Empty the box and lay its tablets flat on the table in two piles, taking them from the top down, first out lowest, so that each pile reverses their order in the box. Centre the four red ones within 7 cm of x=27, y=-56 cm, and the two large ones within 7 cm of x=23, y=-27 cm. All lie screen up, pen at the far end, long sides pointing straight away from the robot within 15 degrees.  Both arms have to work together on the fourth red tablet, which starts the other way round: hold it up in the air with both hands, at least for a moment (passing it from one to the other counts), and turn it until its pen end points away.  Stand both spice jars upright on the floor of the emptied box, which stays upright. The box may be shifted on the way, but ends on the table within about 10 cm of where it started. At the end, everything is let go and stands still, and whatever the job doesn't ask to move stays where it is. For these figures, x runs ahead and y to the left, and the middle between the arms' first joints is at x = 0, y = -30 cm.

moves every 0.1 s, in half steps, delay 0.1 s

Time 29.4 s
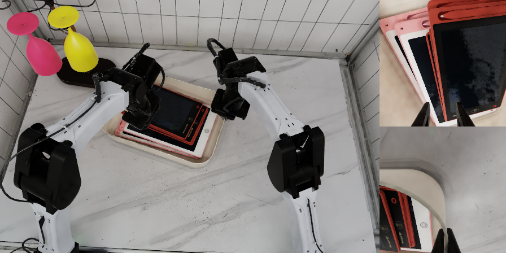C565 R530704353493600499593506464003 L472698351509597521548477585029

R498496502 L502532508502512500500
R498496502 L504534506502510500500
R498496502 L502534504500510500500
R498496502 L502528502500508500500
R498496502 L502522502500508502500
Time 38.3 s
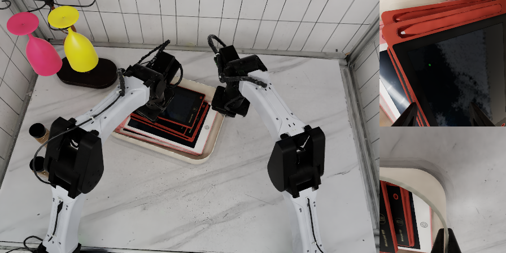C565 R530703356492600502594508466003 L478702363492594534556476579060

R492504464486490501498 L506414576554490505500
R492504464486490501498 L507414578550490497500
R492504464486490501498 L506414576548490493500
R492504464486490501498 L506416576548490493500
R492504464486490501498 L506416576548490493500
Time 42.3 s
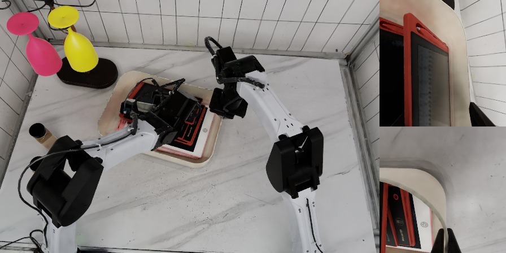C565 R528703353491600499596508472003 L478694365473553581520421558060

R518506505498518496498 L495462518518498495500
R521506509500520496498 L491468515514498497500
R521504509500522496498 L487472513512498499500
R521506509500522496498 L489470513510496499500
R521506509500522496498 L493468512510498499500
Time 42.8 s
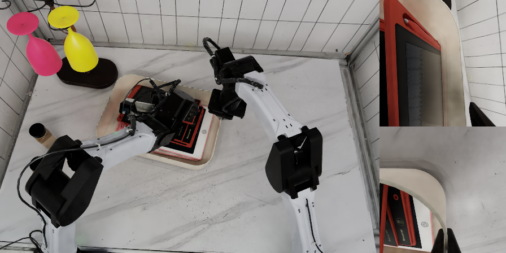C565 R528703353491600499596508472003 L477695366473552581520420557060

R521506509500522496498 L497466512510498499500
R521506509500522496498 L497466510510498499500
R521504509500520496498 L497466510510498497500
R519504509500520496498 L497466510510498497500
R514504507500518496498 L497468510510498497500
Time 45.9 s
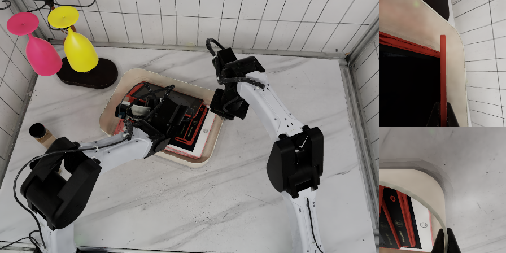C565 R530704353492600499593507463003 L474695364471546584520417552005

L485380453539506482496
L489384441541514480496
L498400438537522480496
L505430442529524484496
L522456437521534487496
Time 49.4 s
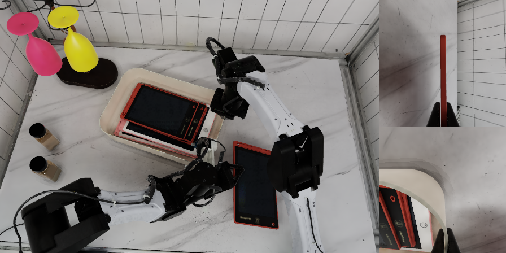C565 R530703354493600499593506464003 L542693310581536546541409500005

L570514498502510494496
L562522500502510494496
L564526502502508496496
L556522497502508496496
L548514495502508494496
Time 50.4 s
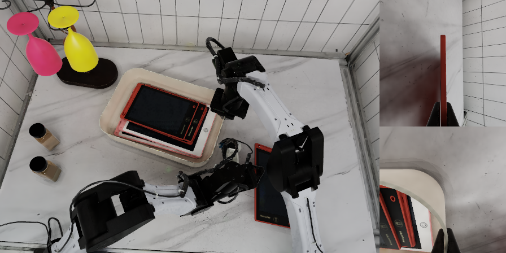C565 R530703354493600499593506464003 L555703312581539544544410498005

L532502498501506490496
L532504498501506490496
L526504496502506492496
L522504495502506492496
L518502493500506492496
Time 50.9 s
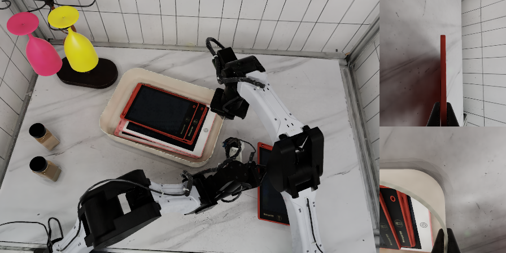C565 R530703354493600499593506464003 L557704314582537544543410497005

L518502493500506492496
L518502491500506492496
L518502491500506492496
L516500493500506494496
L512498491500506496496
L508498492
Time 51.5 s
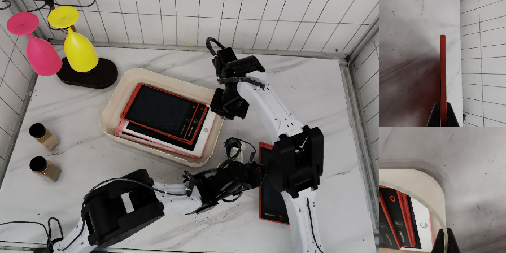C565 R530703354493600499593506464003 L559704314583535544541409497005

L506498494
L504498496
hold
hold
hold
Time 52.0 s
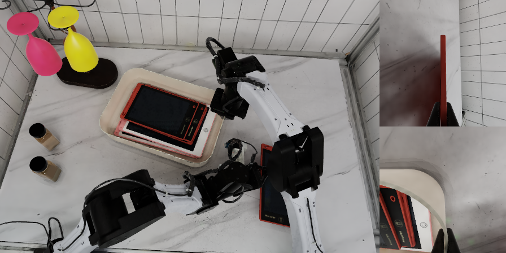C565 R530703354493600499593506464003 L560704313584535542540408496005

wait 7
L494514500503498516524
L490532497504498532524
L484548495507498548517
L471568492505500560500
L444568495503498552500
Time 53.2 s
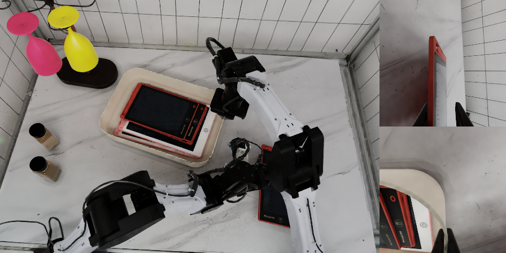C565 R530703354493600499593506464003 L561706312579544543552415493027

L420562501500498542500
L402536496500494530500
L401494488499490522500
L409422483501480512500
L413388477499472512500
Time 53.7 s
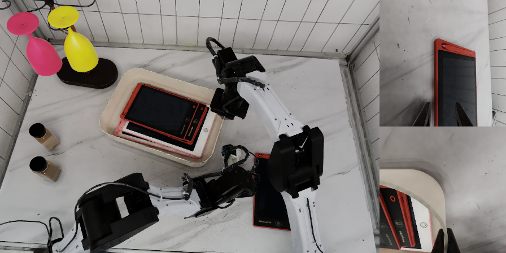C565 R530703354493600499593506464003 L548706309571554545563422495027

L387396493491464517500
L362426504483462523500
L349478517480462531500
L349514521476464533500
L355528520476468533500
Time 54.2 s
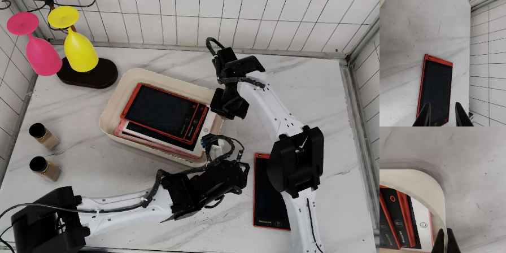C565 R530703354493600499593506464003 L532685311561557555563423509027

L382532509480476529500
L386526507479476523500
L382524507479476521500
L368526510475472519500
L390524504479478517500
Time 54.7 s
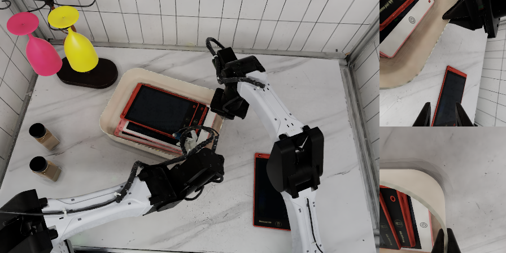C565 R530703354493600499593506464003 L516684316550565557565428525027

L394526498477478515500
L392530496475480515500
L376532497471476518500
L394528496475480515500
L395528490475480515500
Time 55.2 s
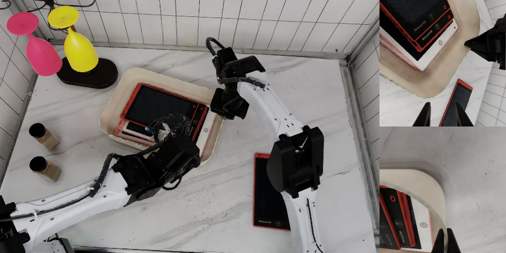C565 R530703354493600499593506464003 L502683320542571557563432538027

L391532488473480516500
L377532489471476516500
L395528486475480513500
L399528482473482514500
L395532482471480514500
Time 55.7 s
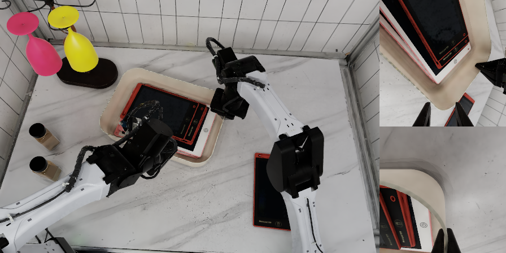C565 R530703354493600499593506464003 L486683324533576555558437552027

L383532485467478514500
L401528480473482514500
L409526483471484512500
L407524491469484512500
L398520504467480512500
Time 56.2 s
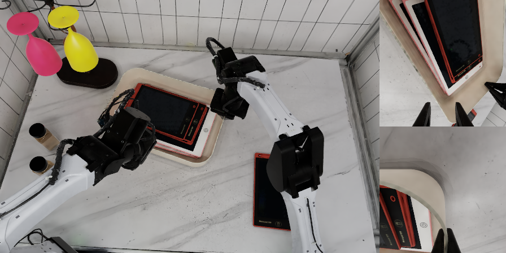C565 R530703354493600499593506464003 L470684329524583551550445567027

L424522494471486512500
L462536502469496514500
L489546515465502516500
L498548538463502516500
L491540523469500514500
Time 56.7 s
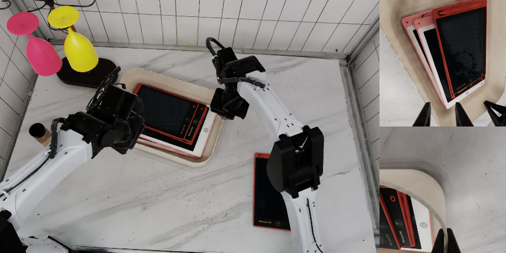C565 R530703354493600499593506464003 L468687339519588543549454574027

L487548511469500514500
L488558503467500514500
L491566511467500514500
L484560497469500514500
L479554483473500512500
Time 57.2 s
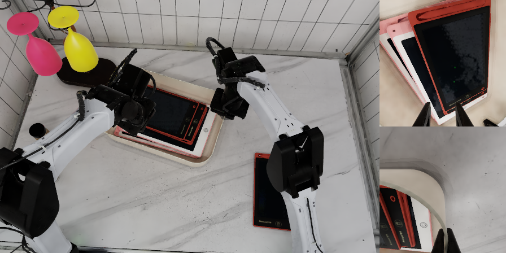C565 R530703354493600499593506464003 L471695350516593534550463578027

L477546477477500511500
L477546477477498509500
L477546477477498509500
L477542475479498509500
L477536475480498509500
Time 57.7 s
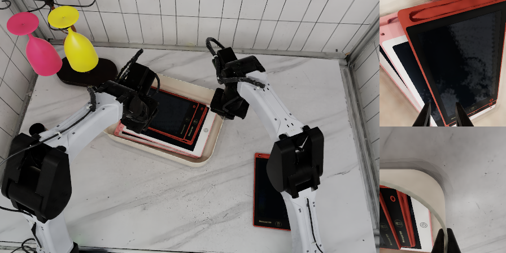C565 R530703354493600499593506464003 L472701352514594530551467580027

L477532475480498509500
L479532477482500509500
L479532477482500509500
L476530473482498509500
L476524473482498509500
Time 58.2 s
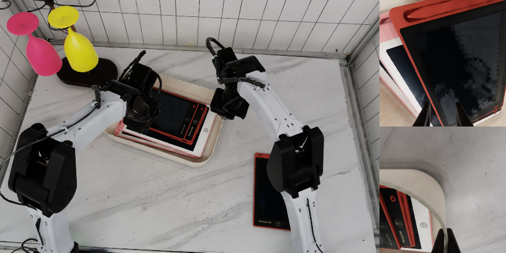C565 R530703354493600499593506464003 L472704353513595528551469580027

L476520471484498507500
L474516471484498507500
L474518469484498507500
L474518469482498509500
L476518469484498509500
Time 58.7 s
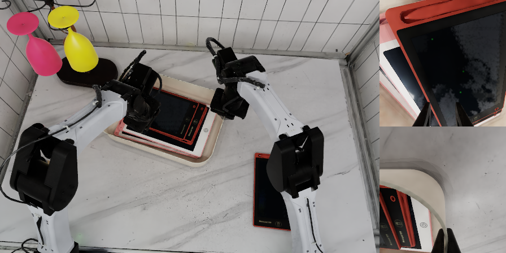C565 R530703354493600499593506464003 L472704353513595528551470581027

L482516471486500507500
L487510479490500505500
L491508484494500504500
L493506490
L498504494
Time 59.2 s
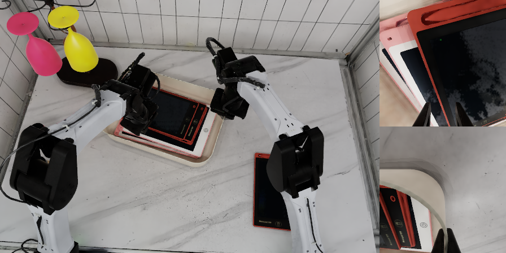C565 R530703354493600499593506464003 L470706350510597522551476582027

hold
hold
hold
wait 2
L500510502500500500491
L498522500500500500491
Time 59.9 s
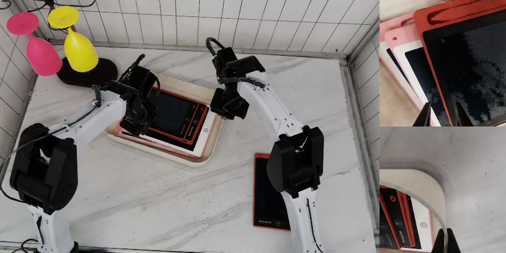C565 R530703354493600499593506464003 L469707349510597521552477582021

L498530500500500498495
L500536502
L502530508
L505524514
L507524522502498498500
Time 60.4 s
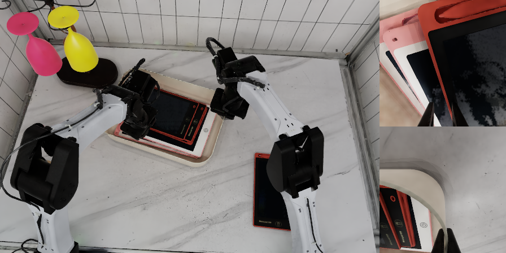C565 R530703354493600499593506464003 L469710349510597522552476582019

L510524531502498498500
L512524541504498498500
L513524543
R500500498498498502499 L510524541502498500500
R498500494498496502499 L508522538502500500500
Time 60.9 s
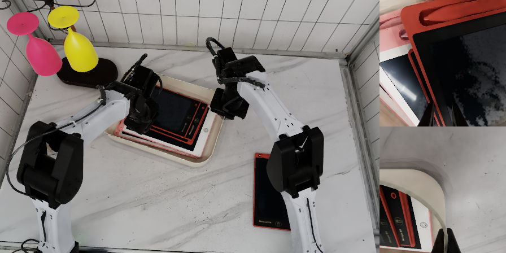C565 R530703354493600499593506463003 L472710355511596525551473582019

R498500492496494502499 L506522532
R495500488496492502499 L504522526
R491500484494490502499 L504522528504498500500
R491500480492490502499 L504522532
R491500479492488502499 L506522538506498498500
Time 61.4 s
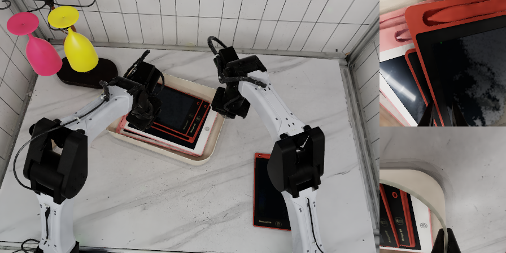C565 R531703355493600501593506463003 L473710357511597524552474582019

R489500477492486504499 L508522542508498498500
R487500475490486505499 L508522542508498498500
R487502475490486505499 L506522540508498498500
R484500473490486505499 L506522538510498497500
R484500473490484505499 L504522536510498497500
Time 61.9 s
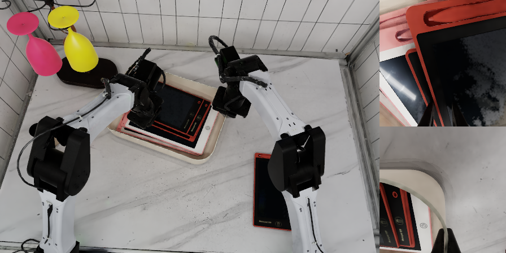C565 R532703356494600501592506462003 L473710358511597523552475582019

R484500473490484505499 L504522534510498497500
R483500475490486505499 L504522534510498497500
R485500475490486505499 L504522534510498497500
R485500475490486505499 L504522534510498497500
R485500475490486505499 L504522534510498497500
R485500475490488505499 L511514547512500497540
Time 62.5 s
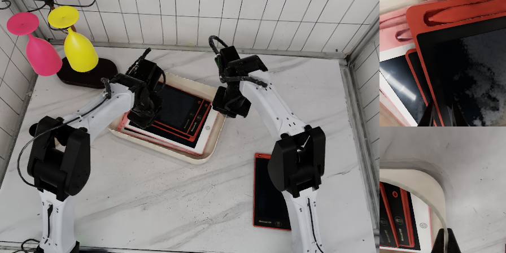C565 R532703356494600501593506463003 L473710358511597523552475582019

R485500475490488505499 L517508559512500497540
R487500477490492505499 L519502559512500497521
R489500479492494504499 L515500553512500497500
R489500479492494502499 L517496559516500497500
R489500479492494502499 L522494563518500495500
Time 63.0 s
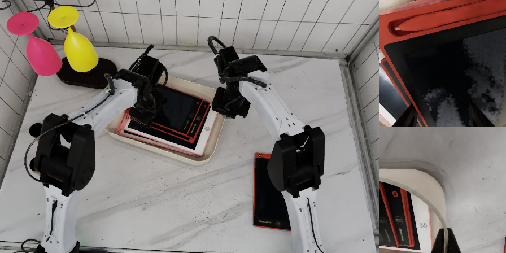C565 R531703355493600501594507466003 L474710361510597520552478582059

R491500479492494502499 L522490567522502495500
R491500479492494502499 L524488571524502493500
R491500479492494504499 L522488573520496491500
R489500479492494504499 L522490573513490489500
R491500479492494502499 L518492573514486491500
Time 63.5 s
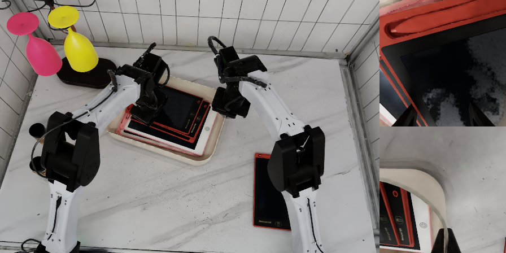C565 R531703355493600501594507466003 L476710362510598516552481584060

R491500479492494502499 L512494569514484491500
R491500479492494502499 L508494566518486493500
R491500479492494502499 L510494566522488493500
R493500478492494502499 L510496566523490491500
R491500479492494502499 L510496566523492491500
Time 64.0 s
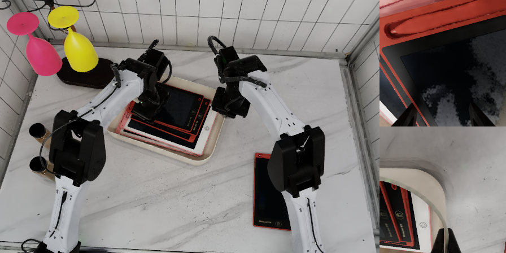C565 R531703355493600501594507466003 L476710362509599512549485586060

R491500479492494502498 L510496564524492493500
R493500478492494502499 L510496566523492491500
R493500478492494502498 L510496566523492491500
R491500479492494502499 L510496564524492493500
R490500475490492503499 L512484571529492490500
R488500471488488503499 L515472577533492488500
R488500471488488503499 L515462581537492488500
R488500471488488503499 L517450585541494488500
R488500471488488503499 L517440587543494487500
R490500471488488503499 L515430591547494487500
R488500471488488503498 L512418595552494491500
R488500471488488503498 L508406600558494495500
R490500471488490503498 L508406600558494495500
R490500471488490503498 L510398602564494500500
R490500471488490503498 L510392604568494502500
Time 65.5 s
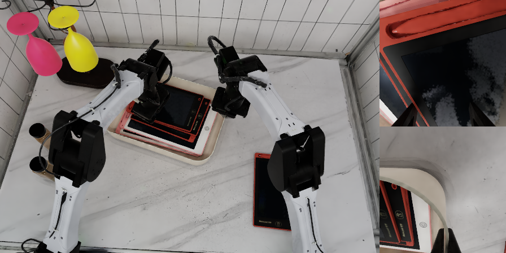C565 R531703355493600501594507466003 L476709362507599514550484585060

R490502471488490503498 L510396604566494500500
R490500471488490503498 L510396606566494498500
R490500471488490503498 L510400606564494496500
R490502471488490503498 L512400601566492502500
R490500471488490503498 L512396599570492506500
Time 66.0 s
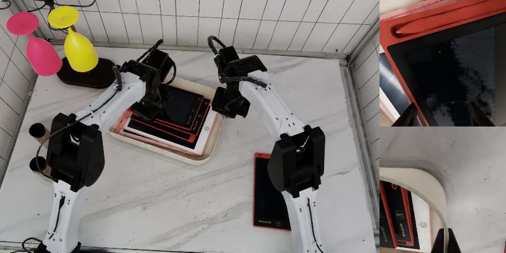C565 R531703355493600501594507466003 L476706362501598521552482583060

R490500471488490503498 L512394599570492506500
R490502471488490503498 L512396595573490508500
R490500471488490503498 L513400591573488512500
R490500471488490503498 L513406591568488506500
R490502471488490503498 L513408591560488499500
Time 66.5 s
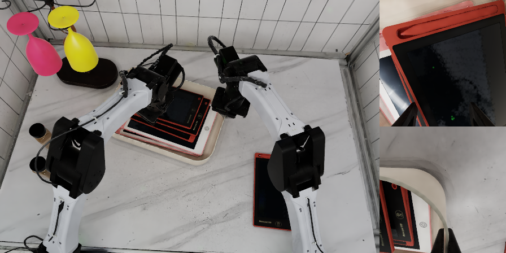C565 R531703355492600501594507467003 L476704362487593534557479579060

R490502471488490503498 L513410591556490491500
R490500471488490503498 L513410591553490487500
R490502471488490503498 L513410591553490487500
R490502471488490503498 L513412591553490487500
R490500471488490503498 L513412591553490487500
R490502471488490503498 L513410591551492487500
R490502471488490503498 L515410587558490497500
R490502471488490503498 L517410581564488504500
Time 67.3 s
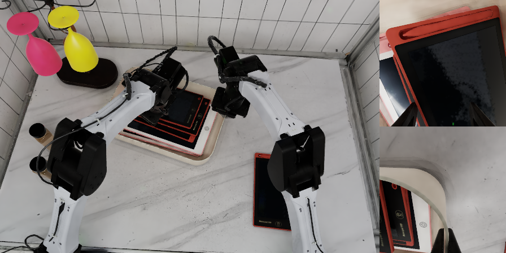C565 R531703355492600501594507467003 L476704362486593535557479579060

R490502471488490503498 L515412577567484512500
R490500471488490503498 L512412573567482514500
R490502471488490503498 L512414569567480516500
R490502471488490503498 L512422565565480516500
R490502471488490503498 L516432565563478512500
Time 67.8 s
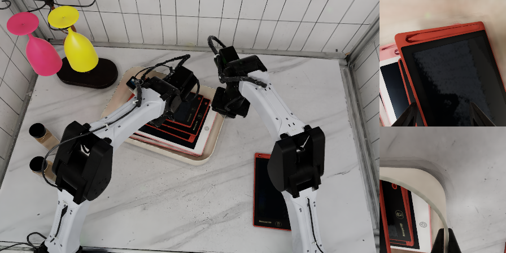C565 R531703355492600501594507467003 L476700363467580550559476577060

R490502471488490503498 L520442563561478510500
R490502471488492503498 L526450561560476495500
R492502470488492503498 L529454558561476480500
R490502471488492503498 L529454558555480475500
R490502471488492503498 L531454558549486473500
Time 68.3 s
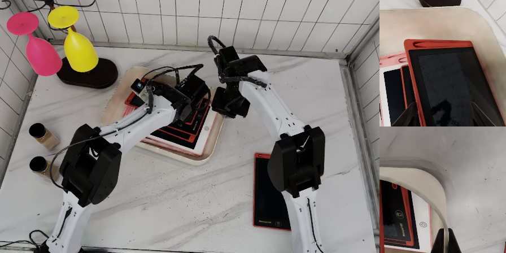C565 R531703355492600501594508467003 L476700363457570557555470578060

R490502471488492503498 L534444560545490473500
R490502471488492503498 L533444558541492476500
R492502470488492503498 L533444558541494476500
R492502470488492503498 L533444558541494476500
R490502471488492503498 L533444558541494476500
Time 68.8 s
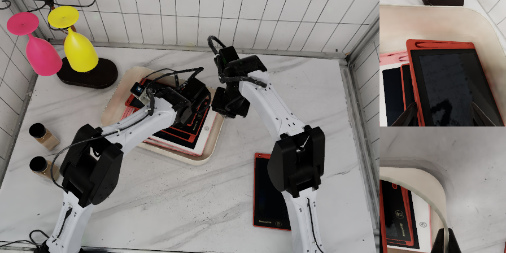C565 R531703355492600501594508467003 L476700363456569558554469578060

R490502471488492503498 L533444558539494476500
R490502471488492503498 L533444558539494476500
R492502470488492503498 L533440558546490471500
R492500470488492503498 L533436556554484465500
R490500471488492503498 L535434556562482458500
R490502471488492503498 L539422556565480452500
